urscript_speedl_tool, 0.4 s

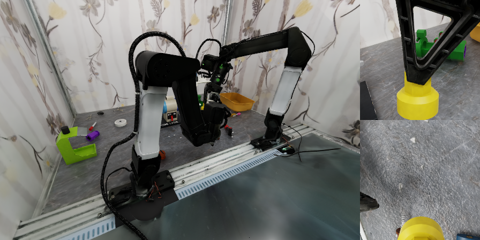R 128 265 667, -41 87 -28, 1 32 95, 21. L 121 295 606, 5 7 100, 99 13 -5, 52. Camera 430, 0 48 88, 100 0 0

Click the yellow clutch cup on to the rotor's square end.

speedl(in_tool([0.000, -0.001, 0.002, 0.01, 0.00, 0.01]), a=5) # right
rq_move(255) # right
speedl(in_tool([-0.002, -0.005, 0.070, 0.02, 0.09, -0.04]), a=5) # left
rq_move(115) # left
